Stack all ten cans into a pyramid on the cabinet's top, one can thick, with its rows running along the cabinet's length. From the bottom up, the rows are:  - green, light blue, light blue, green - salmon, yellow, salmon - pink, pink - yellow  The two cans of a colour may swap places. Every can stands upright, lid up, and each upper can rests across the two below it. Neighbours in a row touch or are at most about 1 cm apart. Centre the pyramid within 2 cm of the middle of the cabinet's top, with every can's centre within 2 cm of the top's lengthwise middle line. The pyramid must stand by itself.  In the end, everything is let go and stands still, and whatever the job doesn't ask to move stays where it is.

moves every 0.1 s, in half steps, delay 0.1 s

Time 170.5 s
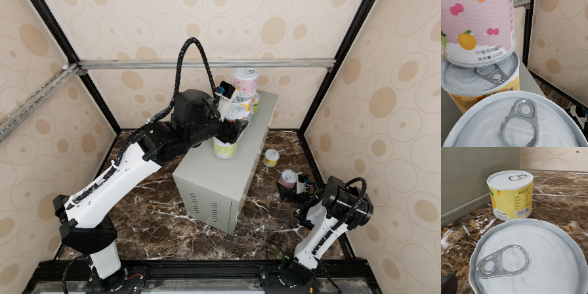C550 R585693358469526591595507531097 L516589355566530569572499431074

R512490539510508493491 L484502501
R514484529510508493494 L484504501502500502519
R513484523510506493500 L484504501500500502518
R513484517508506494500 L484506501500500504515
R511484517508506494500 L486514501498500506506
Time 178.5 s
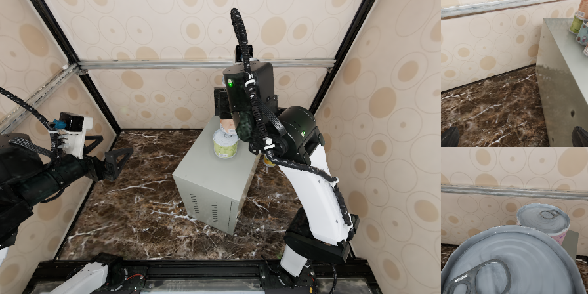C550 R514565353494524597600498506075 L435588327538532587592501460097

R493504516502510500490 L492540504484500505500
R497500512504510500490 L498540504484502503500
R499500510504508500490 L504540504484504503500
R503498510504508500490 L508540504484506503500
R508486506506508504490 L506538506484504503500
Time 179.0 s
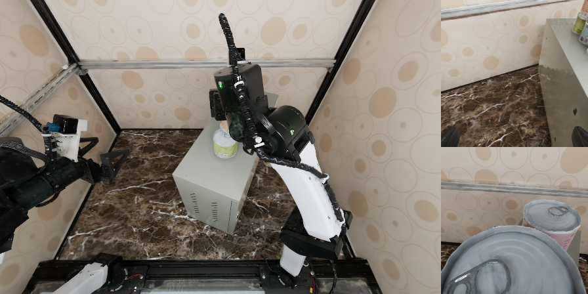C550 R512569354496527596600496506075 L433588326536531588592501461097

R510476503508508506490 L506536506484504503500
R510478503508508506490 L504532506486502503500
R506492506504506502490 L504526506490502503500
R498506508 L502516504494502502500
R496506508 L502506502
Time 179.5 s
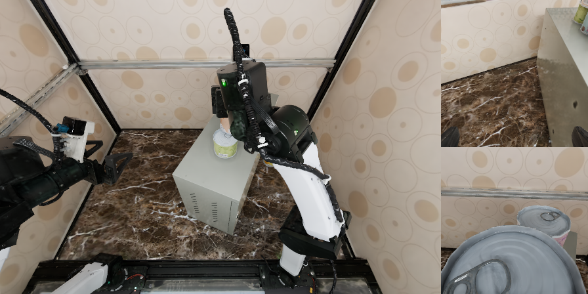C550 R513565354498524597600498503075 L434593327537538585592500460097

R496502506
R496502506 L500496500
R496502504
L500496500
R502494498
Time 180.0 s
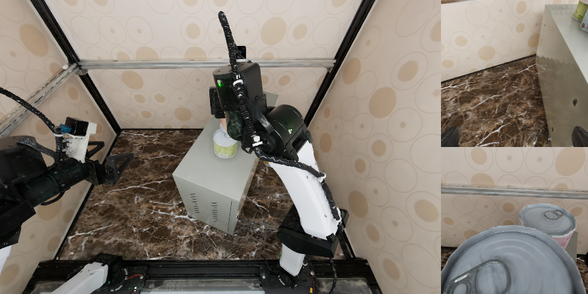C550 R513567355498524597600497502075 L434593327538538584591500459097

R502494498
R502496498
R502496498
R502496498
R502496498
R502496498
R502498498
hold
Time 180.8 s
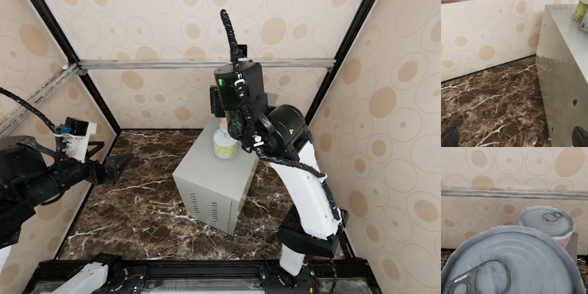C550 R513565354498523597600499502075 L434593327538538584591500459097

hold
hold
hold
hold
hold
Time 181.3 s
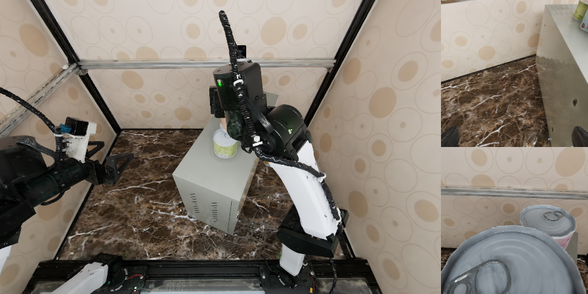C550 R512567355498524597600498502075 L434593327538538584591500459097

R502496496
R504494496
R504494496
R508498506
R511502515
R511510523
R512514529
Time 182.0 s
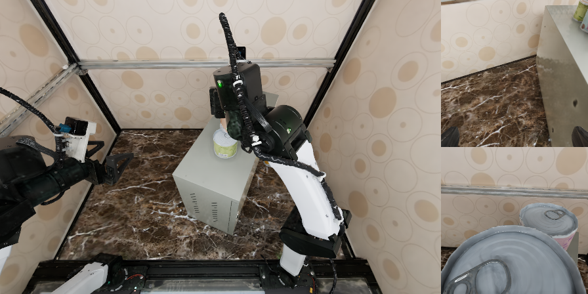C550 R514568357499525597600498502075 L434593327538538585591500459097

R507516524
R503512520506496502490
R499508512506496502490
R500504508506496504490
R500498506508498504490
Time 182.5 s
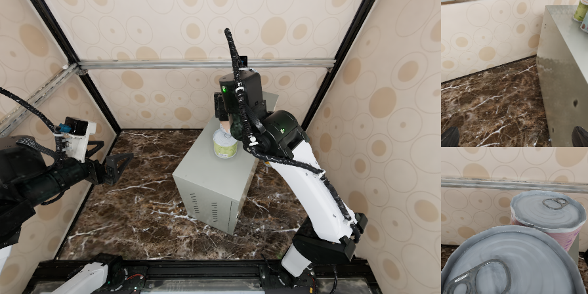C550 R515574360499526597600497501075 L434593327538538585591500460097

R500500504506498502490
R500500502504498500508
hold
R498502502500498498518
R498502502500498498517
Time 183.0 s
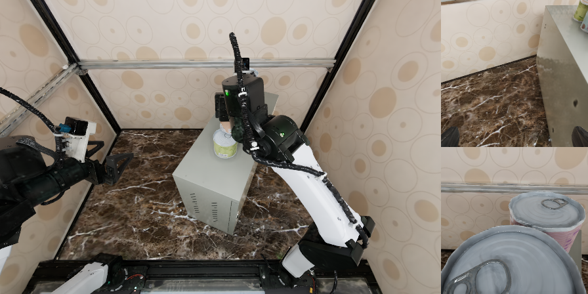C550 R515573360498522597600500502082 L434593327538538585591500460097

R500508502496498496515
R498518504492498492506
R494528496491498489500
R493528484491496489500
R498524458493492490500
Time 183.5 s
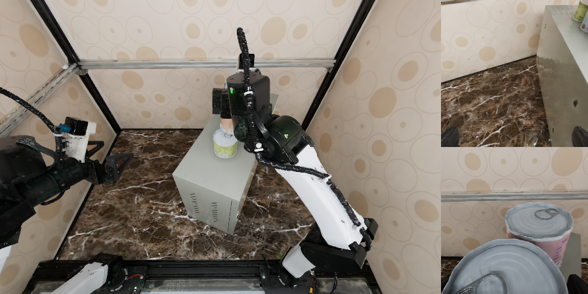C550 R516571360498520598600503501096 L434593327538538585591500460097

R510520436492488492500
R532510426496482494500
R554502427500478498500
R551506441500476498500
R554512461500474498500
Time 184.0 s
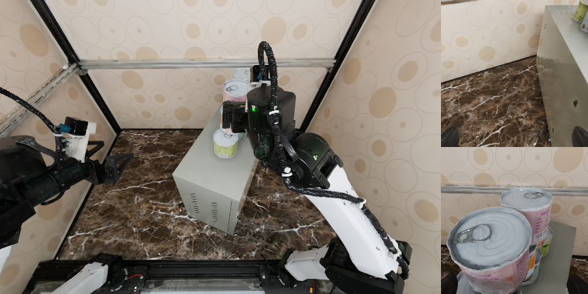C550 R525571346489519598599503510096 L434593327538538585591500460097

R549524479500472498500
R535536492496472494500
R526544501496470496500
R524546509500468498500
R511546513498474496500
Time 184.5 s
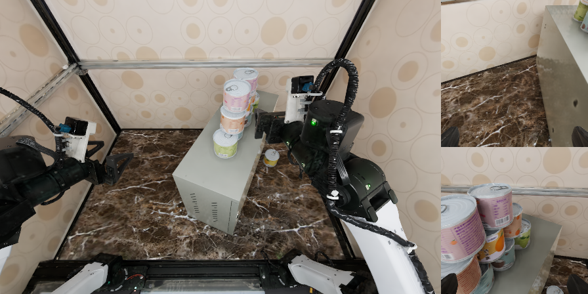C550 R542575342482517597598504517096 L434593327538538585591500460097

R509546517500472498500
R507544522502470498500
R517550525502476498500
R516552527502474500500
R514552529504472500500
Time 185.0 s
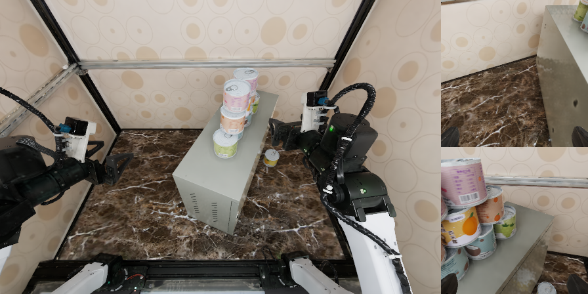C550 R552585346477518596597504523096 L434593327538538585591500460097

R522556531506472500500
R524558533506472500500
R520560533506470500500
R520558533506468500500
R506544528506472500500
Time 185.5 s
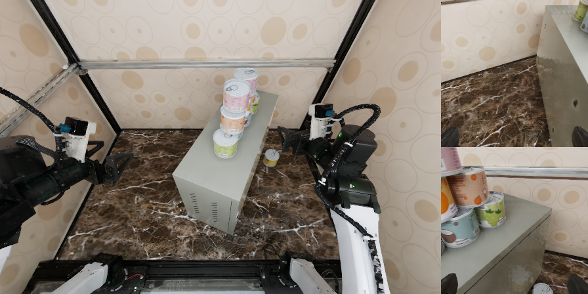C550 R562597352469515594595504531096 L434593327538538585591500460097

R508552529504474500500
R510560531504474500500
R520574535502474500500
R518566529500480500500
R512568529500478500500
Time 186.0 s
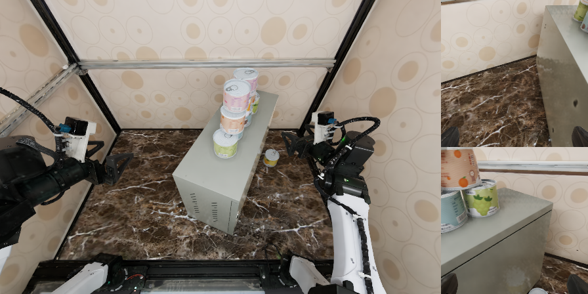C550 R569608358461513591592504539096 L434593327538538585591500460097

R508566529502476500500
R516580535502476502500
R512574529498480502500
R509576525500480502500
R509572525502480502500
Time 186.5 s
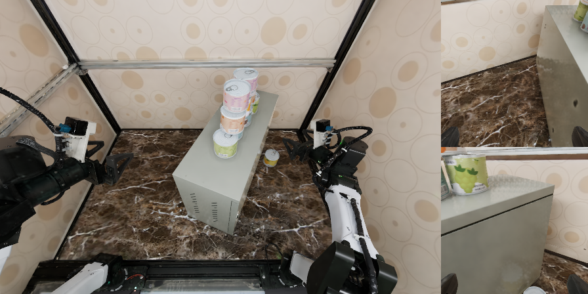C550 R573619363452511587588503548096 L434593327538538585591500460097

R512586529502478502500
R509578525498482504500
R507580522498482504500
R507578520502482502500
R511592525502480504500
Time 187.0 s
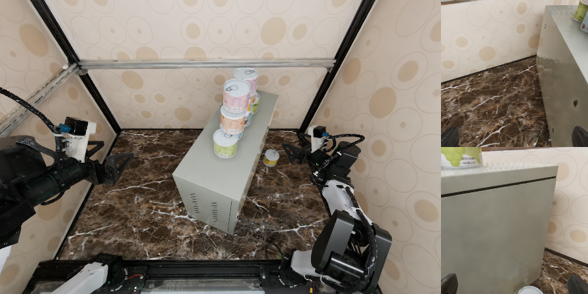C550 R576631369445508583584501555096 L434593327538538585591500460097

R509584519498484504500
R505582516498484504500
R505578516500482504500
R509594521500482506500
R507586516496484506500
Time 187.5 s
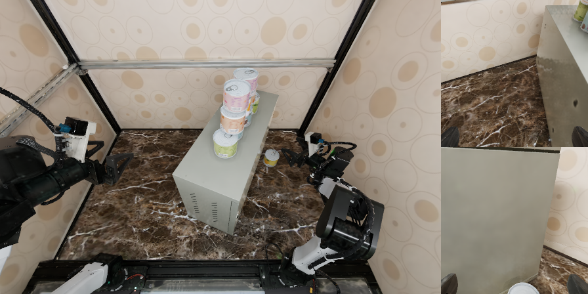C550 R579646374439506579579500561096 L434593327538538585591500460097

R507580516498486506500
R507574516500484504500
R511584521500484506500
R511576517496486508500
R507568512496486508500
